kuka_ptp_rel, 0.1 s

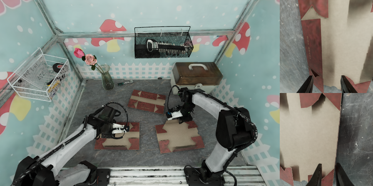R joints 12 105 76 -67 -8 -87, 294 -221 66, -15 11 -98, 98 14 -13, 22. L joints -25 71 44 -47 -4 68, 229 208 81, 28 -7 -96, -96 3 -28, 44. Camera -52 41 797, 62 0 -78, -1 -100 0

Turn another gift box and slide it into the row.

R: PTP_REL {A1 -1.53, A2 -0.11, A3 -0.30, A4 0.46, A5 0.67, A6 -1.86}
R: GRIP(22.4)
L: PTP_REL {A1 0.21, A2 -2.11, A3 -3.38, A4 5.05, A5 -0.24, A6 0.57}
L: GRIP(60.8)
